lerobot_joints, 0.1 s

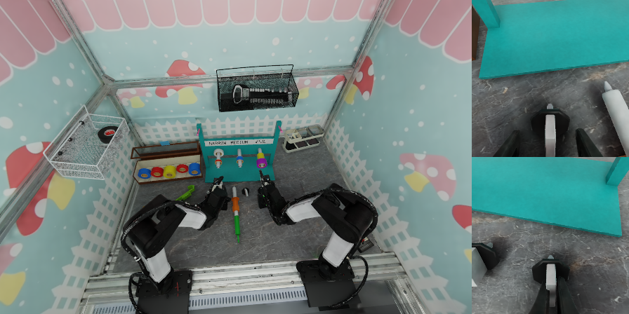R joints 38 100 32 27 20 18, 343 -119 30, 77 14 -62, 18 -98 -1, 7. L joints -41 104 36 27 -23 -19, 348 97 28, 78 -14 -61, -17 -99 0, 51. Camera -96 34 852, 64 -3 -77, -7 -100 -1
{"right_j1.pos": 37.5, "right_j2.pos": 100.4, "right_j3.pos": 31.5, "right_j4.pos": 27.5, "right_j5.pos": 19.7, "right_j6.pos": 18.0, "right_grip.pos": 8, "left_j1.pos": -41.4, "left_j2.pos": 103.7, "left_j3.pos": 35.7, "left_j4.pos": 26.6, "left_j5.pos": -23.4, "left_j6.pos": -19.2, "left_grip.pos": 55}

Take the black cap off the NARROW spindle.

{"right_j1.pos": 37.5, "right_j2.pos": 100.4, "right_j3.pos": 31.5, "right_j4.pos": 27.5, "right_j5.pos": 19.7, "right_j6.pos": 18.0, "right_grip.pos": 0, "left_j1.pos": -42.9, "left_j2.pos": 97.9, "left_j3.pos": 33.4, "left_j4.pos": 21.9, "left_j5.pos": -24.2, "left_j6.pos": -20.0, "left_grip.pos": 55}
